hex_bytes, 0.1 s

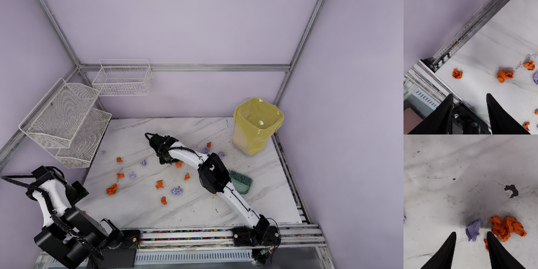R -166 860 515, -9 93 35, 98 2 19, 49. L -525 777 258, -15 98 13, 65 0 76, 52. Camera 897, 1 78 63, 100 -2 0

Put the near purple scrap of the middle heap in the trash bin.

8037FD7FC7FF80F7FF8A380080080080080080070D
